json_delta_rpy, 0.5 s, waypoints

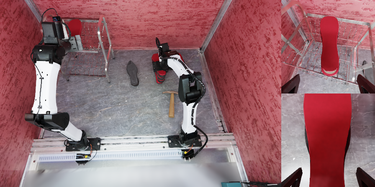R 493 -203 89, 37 4 -93, 11 -99 0, 93. L 434 307 405, 81 13 -57, 16 -99 -1, 94. Camera -148 -24 955, 46 -2 -89, -4 -100 1

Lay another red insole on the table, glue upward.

{"right": {"position": {"x": 8.8, "y": 21.6, "z": 73.2}, "rotation": {"roll": 8.6, "pitch": -6.3, "yaw": -5.0}, "grip": 1.00}, "left": {"position": {"x": 51.9, "y": 4.0, "z": -27.5}, "rotation": {"roll": -0.3, "pitch": -1.0, "yaw": 1.1}, "grip": 1.00}}
